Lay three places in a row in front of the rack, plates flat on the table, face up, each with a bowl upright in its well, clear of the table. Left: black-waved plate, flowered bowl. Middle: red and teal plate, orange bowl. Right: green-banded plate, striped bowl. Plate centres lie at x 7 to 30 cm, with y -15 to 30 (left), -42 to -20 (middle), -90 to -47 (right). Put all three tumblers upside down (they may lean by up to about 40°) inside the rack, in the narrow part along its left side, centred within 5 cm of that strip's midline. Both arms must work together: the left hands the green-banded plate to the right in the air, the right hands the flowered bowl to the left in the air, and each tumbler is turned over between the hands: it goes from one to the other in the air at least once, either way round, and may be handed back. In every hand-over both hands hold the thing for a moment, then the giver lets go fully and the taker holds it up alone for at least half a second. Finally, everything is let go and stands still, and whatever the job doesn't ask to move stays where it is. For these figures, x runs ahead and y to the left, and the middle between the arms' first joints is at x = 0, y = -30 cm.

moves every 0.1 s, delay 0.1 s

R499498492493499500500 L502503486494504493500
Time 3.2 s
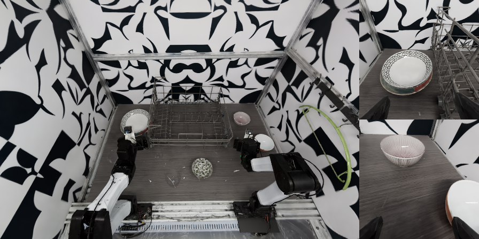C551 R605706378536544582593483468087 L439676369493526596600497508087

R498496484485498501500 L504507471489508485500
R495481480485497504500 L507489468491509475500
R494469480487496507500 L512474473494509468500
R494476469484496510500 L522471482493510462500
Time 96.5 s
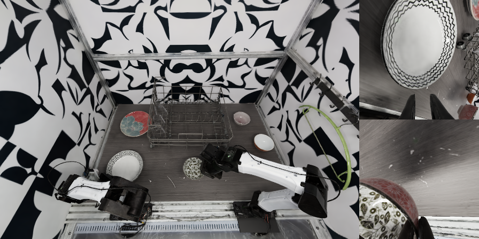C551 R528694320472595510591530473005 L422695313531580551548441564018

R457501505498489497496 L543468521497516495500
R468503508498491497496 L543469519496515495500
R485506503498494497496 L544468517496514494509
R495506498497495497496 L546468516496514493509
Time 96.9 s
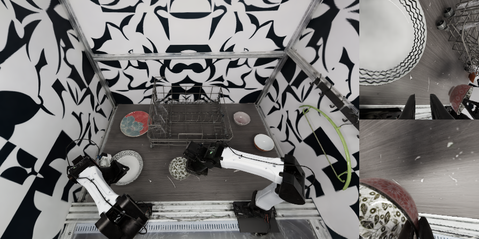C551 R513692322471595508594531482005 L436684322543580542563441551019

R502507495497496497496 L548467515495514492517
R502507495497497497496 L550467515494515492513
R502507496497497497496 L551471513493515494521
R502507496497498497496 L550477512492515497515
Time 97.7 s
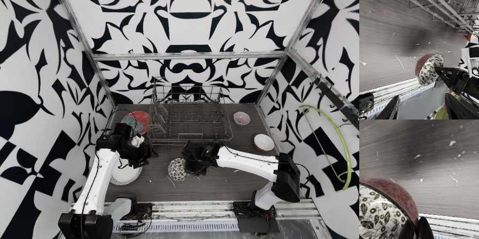C551 R512694321473596505595527485005 L470669327558581510578442524059

L526523500504509527500
L529525500507510526500
L526528504508507519500
L523530509509504514500
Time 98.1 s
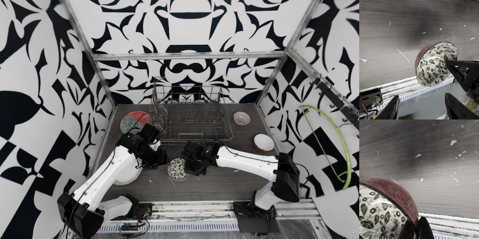C551 R512693321473596505595527485005 L482675321539592499592461508059

L515534512507500508500
L510539512506498506500
L505540507503498505500
L503538503502499506500
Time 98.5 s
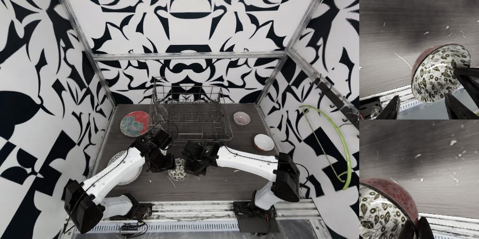C551 R512694321473596505595527485005 L487685321532595500595468504059

L503526503502500505500
L502515505503500503500
L501507507504500502483
L500506506504500502483
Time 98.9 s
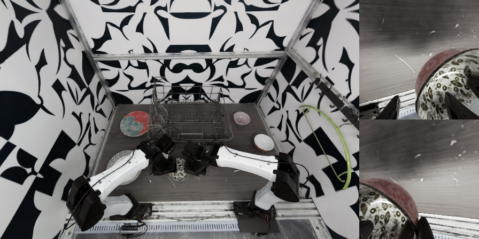C551 R512694321473596505595527485005 L488691320530595498595470505055

L498507505503500503473
L498507504503500503482
L498506503502500503476
L499505502501500502485
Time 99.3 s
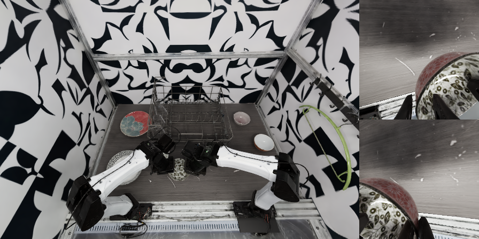C551 R512694321473596505595527485005 L488692321529596500596471504022

L500503501501500501488
L501502501500500500495
L502500500500500500492
L502500501500500499494
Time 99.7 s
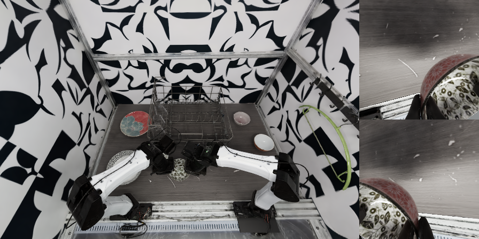C551 R513694321474596505595526485005 L487693322527596501596473505005

L502499501500500499495
L502499501501501499495
L502499501
L502499501
L502499501
L502499501
L502499501
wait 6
R499498499500500502522
R499497499500500502522
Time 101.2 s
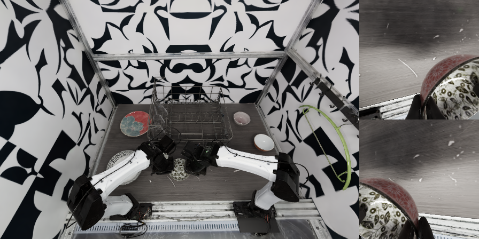C551 R512694321474596505595526485007 L487694322527596502596473505005

R500496499501500501517
R505496498 L498500497
R512498495500500496500 L498500497497499500496
R519500492498500493500 L498500497497499500496
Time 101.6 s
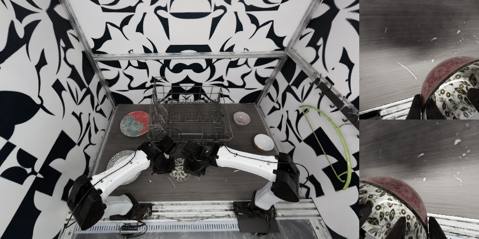C551 R511693321471596504595529485026 L488693323527596503596473503005

R527485492499498490500 L498500497
R536471493501497488500 L498500497
R542454500508494486500 L496501493497502501496
R548445506514490483500 L494502490497506503496
R549450510520484478500 L478501483496511503496
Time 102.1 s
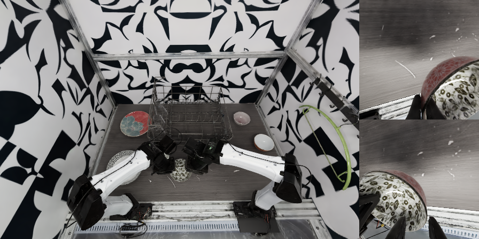C551 R513683321473596507595528489026 L489693322528596501596472502005

R553462509522479472500 L463500477496515503496
R564480509518478469500 L446497477497514501496
R573487510515478470500 L436494476499513500496
R588495516508485475500 L438493483499512500496
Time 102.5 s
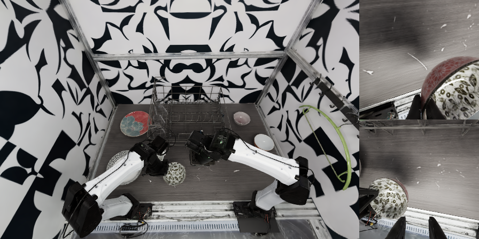C551 R520669326480595523598518511026 L478693318528596497596472494005

R598500521502491480500 L443494486499512501496
R603509522496497483505 L448495496498512502496
R596515518492499486505 L450494503499511501496
R587520515489498488500 L447492516499510501496
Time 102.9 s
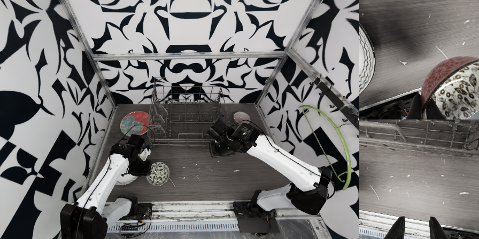C551 R545666337489595529599507513029 L459692318527596497596473492005

R581523513488498489500 L444490527501509501496
R579526515487497489500 L437493527501507501496
R579529518488497489500 L433498522500506501496
R577535524488496487505 L431503513499503500496
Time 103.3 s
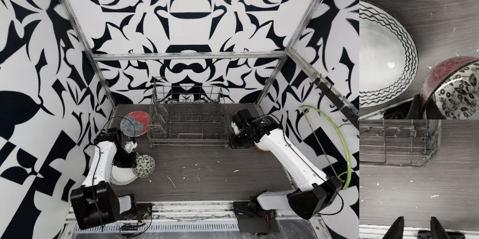C551 R572670348497597525600502504031 L439691329527596499596473494005

R576541527487496486505 L432505508498500499496
R571545529487493484500 L443505504499499500496
R571546530488492483500 L453503504501499501496
R564548528488491483500 L474500501
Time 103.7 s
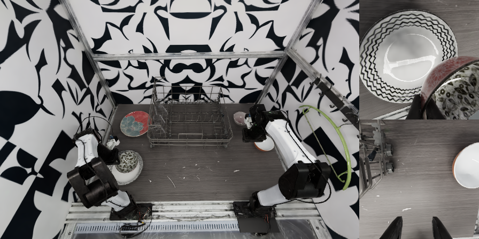C551 R595681361508598518600492501035 L416694333527596501596473500005

R559548526488492483500 L489497499
R546541517488493486500 L498496497498503500496
R536534508489495489500 L500496495497502500496
R523519498491496492500 L500497495497501499496
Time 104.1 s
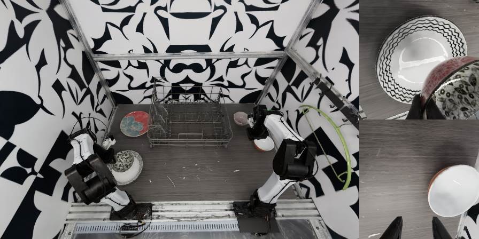C551 R611696373519598511598481507035 L412694334526596503597474498005

R514509491492497494500 L501497494497500499496
R508503487492498495500 L502497494497500499496
R506503485492499496500 L502498494497500499496
R506504484491500497500 L502498495
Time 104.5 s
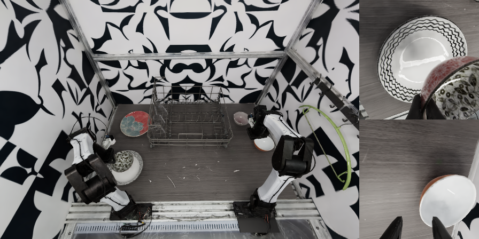C551 R614699376522597512597477509035 L412694334526597502597474497005

R505504483491500497500 L501499497
R504504484491500498500
R502504485492500499500
R501503488494500499500
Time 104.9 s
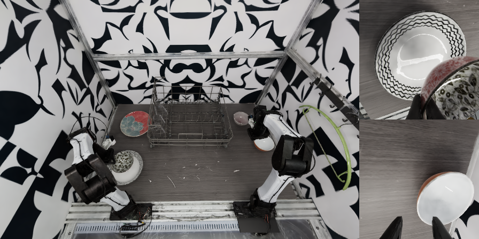C551 R615699374524597509596475510035 L412693333527596500596473497005

R501502492497500500500
R500501496
hold
hold
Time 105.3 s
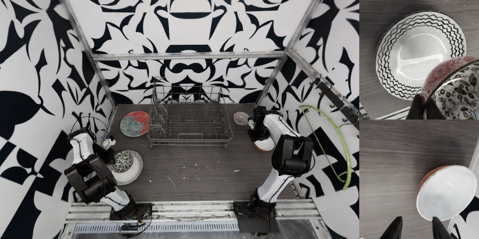C551 R616700372525597505596475511035 L412693333527596500596473497005

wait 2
R502511503 L494512506502500502496
R505520507501500500500 L488525512504500503496
R506526507 L487534511503500502496
R507528508 L490540506501500500496
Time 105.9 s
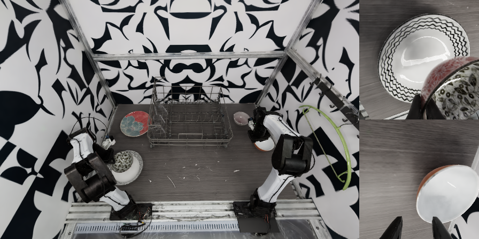C551 R616702371525597504596475511035 L411696334526597501597474497005

R506526504501500500500 L494532504
R505523503501500500500 L496525504
R503516503 L497519505
R502510505 L498518503
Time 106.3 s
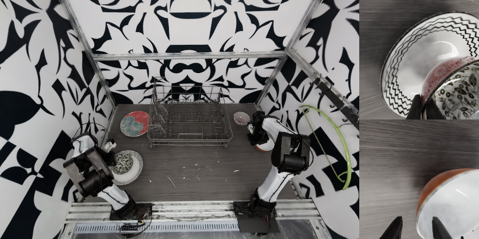C551 R618710370524597502596475511035 L409705335527596500596473498005

R501505506502499500495 L501519500500500500496
R501504506502500500495 L503519497
R501504504501500500485 L503514497
R500504503501500500488 L503510498
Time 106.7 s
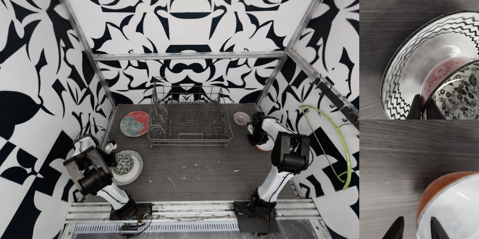C551 R618711371525597503596475511028 L408709335527596500596473498005

R500504502500500500485 L502508499
R500503501500500500491 L502508499
R500502501500500500492 L502508499
L502508499
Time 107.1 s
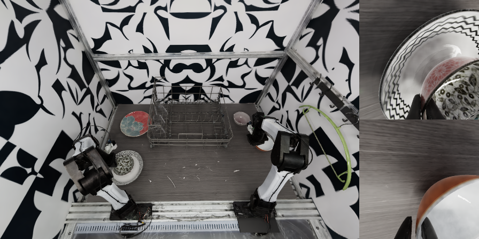C551 R618712372525597504596475511009 L409709335527596500596473498005

R500501500500500500493 L502508499
L502508499
R499501494497500501500 L502508499
R498501488494500501500 L502508499
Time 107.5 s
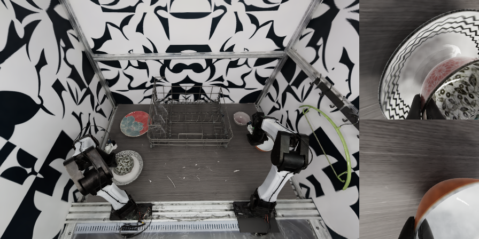C551 R619712372525597504596475511004 L409709335527596500596473498005

R498488489495500501500 L501508499
R498474490496500501497 L501508499
R499463496500500501497 L501507499
R502454507505500500497 L501507499
R502460508507500499497 L501508499
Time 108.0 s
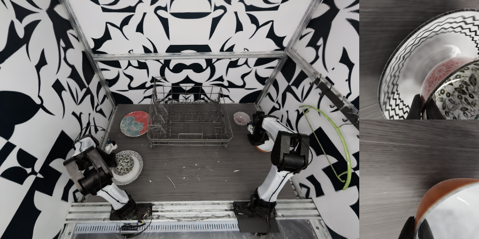C551 R618709370524597499596476512004 L409709335527596500596473498005

R501468505506500499497 L501507499
R499478500504500500497 L501507499
R499482500 L501508499
R500482501503500500497 L501508499
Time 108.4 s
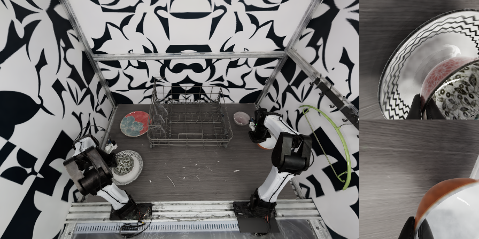C551 R619704371524597502596476512004 L409709335527596500596473498005

R500482502504500500497 L501507499
R500483503504500499497 L501507499
R500488503503500499497 L501507499
R500494502 L501507499
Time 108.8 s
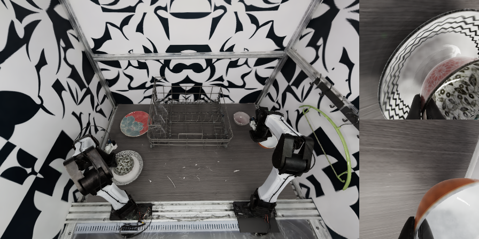C551 R619701371524597504596475511004 L409709335527596500596473498005

L501507499
R500502499 L501508499
R500503500 L501507499
R500502501 L501507499
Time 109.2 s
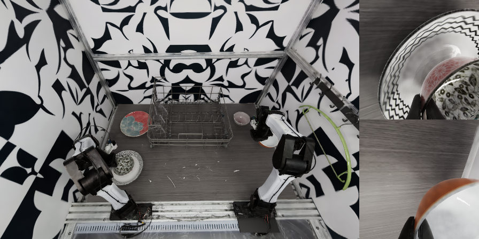C551 R619699372525597505596475511004 L409709335527596500596473498005

R500502501 L501507499
R500502500 L501507499
R500502500 L501508499
R501502500 L501507499
R501502500 L501507499
R501502500 L501507499
R500502500 L501508499
R501502500 L501508499
R501502500 L501507499
R501502500 L501507499
R500502501 L501507499
R500502500 L501507499
R500502500 L501506498499500501514
R500502500 L501504497499500501508
R500502500 L500502495498499501515
R500502500 L499497495498499501507
L502495491496500499508
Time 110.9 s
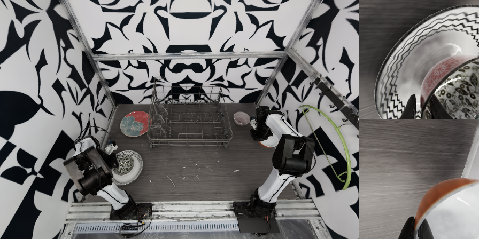C551 R619700372525597505596475511004 L409710335527596500596473498018

L507493485494501497500
L503479488495499497500
L497466494497497498500
L487454511505489501500
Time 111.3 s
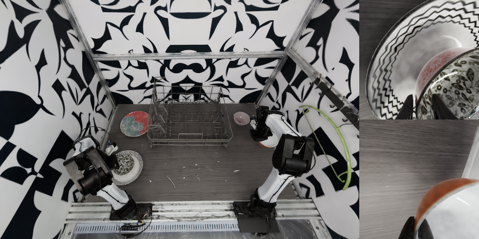C551 R619700372525597504596475511004 L410708332530595496595470500023

L482448525512483503500
L491455529517474502500
L500462531520468500500
L507471532522464498500
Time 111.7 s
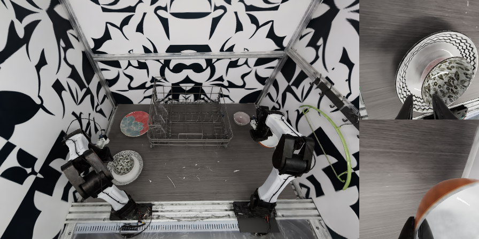C551 R619700372525597504596475511004 L405696339526596511596473512023

L507477537524463496500
L506480545526463494500
L503479553528463492500
L503480561529465488500
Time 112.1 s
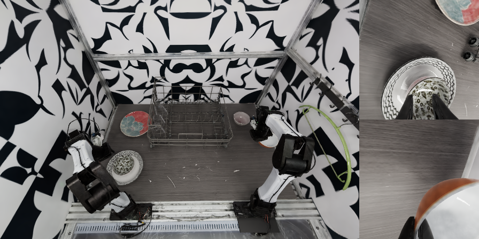C551 R619700372525597504596475511004 L407691346520591537585465539023

L501481566530467485500
L499488566528469481500
L500493564526472479500
L499498559524474477500
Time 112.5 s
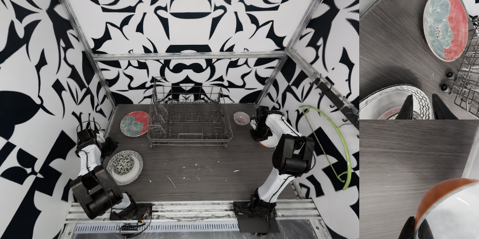C551 R619700372525597504596475511004 L410692361517578561563444554023

L500503556522476475500
L503509550520479475500
L505510546519482477500
L509514537515487481500
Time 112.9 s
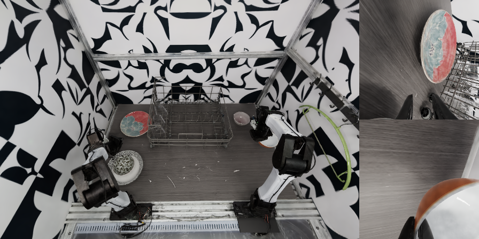C551 R619700372525597504596475511004 L412701372519565573533425558023

L511516528511491485500
L507503522510495491500
L502492517509497496500
L499485514509499500500
